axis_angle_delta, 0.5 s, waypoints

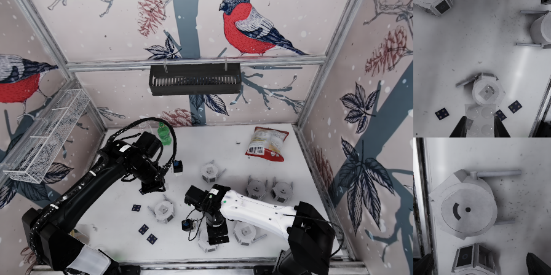R 144 -72 104, 1 -1 -100, 99 15 1, 94. L 258 123 210, 6 -28 -96, -97 -26 1, 28. Camera -97 -62 895, 65 2 -76, 0 -100 -3

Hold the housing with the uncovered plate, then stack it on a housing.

right position: -2.2 2.1 -1.7; rotation: -0.16 0.16 0.97 2.5; gripper: 9.5
left position: 0.0 0.0 0.0; gripper: 2.3
